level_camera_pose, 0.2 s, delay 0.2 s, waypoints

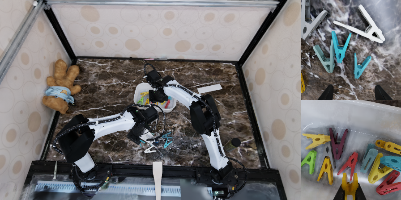R 38 908 525, -10 97 22, 99 9 7, 16. L -50 900 303, 3 100 2, -55 3 -83, 57. Camera 961, 0 87 50, 100 0 0
R510727381490597522599509507016 L488725326503600502445503417057

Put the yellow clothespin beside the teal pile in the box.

R509727382489597523599510506001 L486726324500600501445501417058
